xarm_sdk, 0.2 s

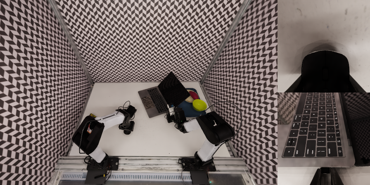R 364 -171 16, 74 27 -61, 33 -94 -1, 13. L 235 159 21, 8 -2 -100, -16 -99 0, 58. Camera -105 48 874, 63 3 -78, 1 -100 -3
right.set_servo_cartesian([364.0, -170.8, 15.6, -179.3, -52.1, 19.0])
right.set_gripper_position(125)
left.set_servo_cartesian([234.7, 158.6, 20.6, 179.9, -4.6, -9.4])
left.set_gripper_position(534)

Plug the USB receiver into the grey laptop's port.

right.set_servo_cartesian([364.3, -170.7, 15.6, -179.3, -52.2, 19.0])
right.set_gripper_position(0)
left.set_servo_cartesian([233.6, 159.4, 20.0, 180.2, -4.4, -9.5])
left.set_gripper_position(160)
